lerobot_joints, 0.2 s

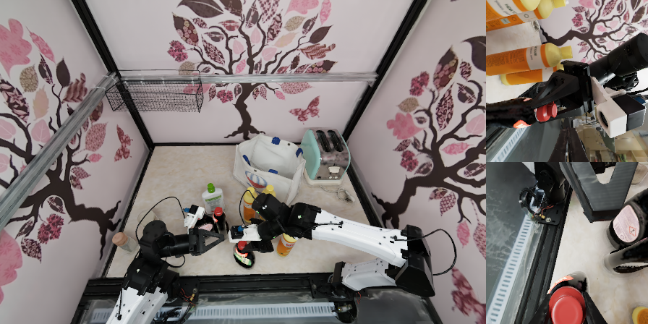R joints 61 79 63 -39 -27 -31, 99 40 184, -16 67 -72, 98 20 -3, 29. L joints -17 17 20 -13 62 -71, 105 113 237, 16 -98 -9, -16 -12 98, 0. Camera -107 49 856, 64 -2 -76, -3 -100 0
{"right_j1.pos": 61.2, "right_j2.pos": 79.1, "right_j3.pos": 63.1, "right_j4.pos": -39.2, "right_j5.pos": -27.4, "right_j6.pos": -31.2, "right_grip.pos": 32, "left_j1.pos": -17.0, "left_j2.pos": 17.4, "left_j3.pos": 19.9, "left_j4.pos": -12.6, "left_j5.pos": 62.4, "left_j6.pos": -70.9, "left_grip.pos": 0}

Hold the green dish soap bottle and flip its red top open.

{"right_j1.pos": 61.5, "right_j2.pos": 76.5, "right_j3.pos": 64.2, "right_j4.pos": -38.9, "right_j5.pos": -28.2, "right_j6.pos": -30.1, "right_grip.pos": 0, "left_j1.pos": -17.0, "left_j2.pos": 17.4, "left_j3.pos": 19.9, "left_j4.pos": -12.6, "left_j5.pos": 62.4, "left_j6.pos": -70.9, "left_grip.pos": 0}
